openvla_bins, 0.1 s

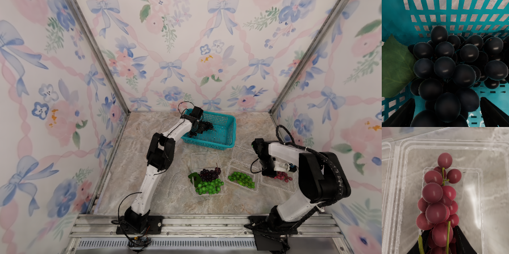R 454 262 771, 52 66 54, -32 74 -59, 27. L 28 11 964, 11 15 98, 97 18 -14, 80. Camera 797, 0 -63 -78

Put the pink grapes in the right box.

127 129 127 129 128 128 159 128 127 128 128 129 128 105
